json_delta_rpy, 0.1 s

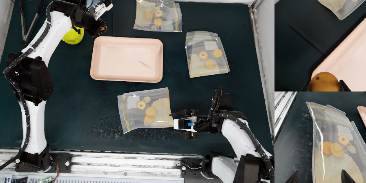R 151 -168 73, 8 87 -48, 98 3 21, 56. L 533 125 112, 36 -38 -85, -71 -70 1, 39. Camera -23 -38 918, 33 1 -94, 3 -100 0

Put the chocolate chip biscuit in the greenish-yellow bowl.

{"left": {"position": {"x": 2.3, "y": 13.1, "z": 0.8}, "rotation": {"roll": 0.5, "pitch": 1.0, "yaw": 1.1}, "grip": 0.38}}
